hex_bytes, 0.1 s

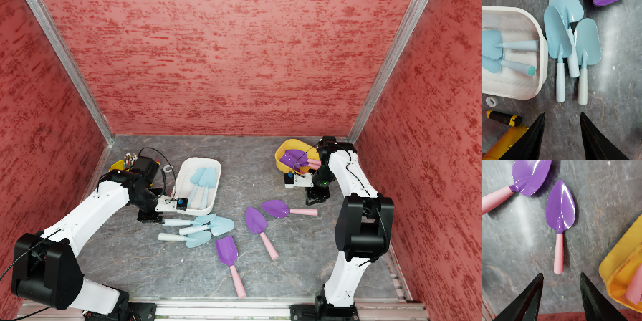R 246 776 471, -19 98 1, 11 1 99, 48. L -251 774 399, 19 97 13, -3 14 -99, 48. Camera 892, 1 78 63, 100 -1 0

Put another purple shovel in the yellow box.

8008008008008008007698017FB80E800800800774
